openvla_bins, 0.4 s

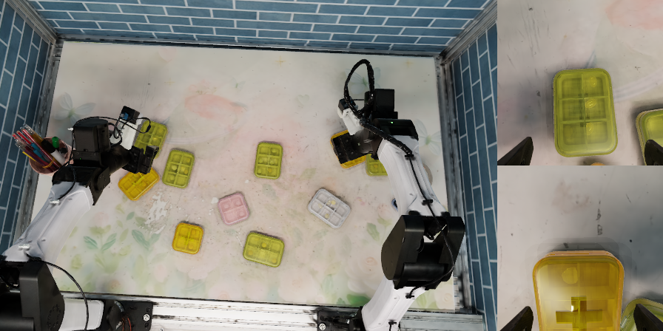R 273 -55 948, -6 5 100, 93 -37 8, 80. L -280 -55 912, 25 -34 91, 92 37 -11, 87. Camera 948, 0 -23 -97

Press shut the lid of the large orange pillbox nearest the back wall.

128 128 128 128 128 128 184 130 130 134 125 128 129 244
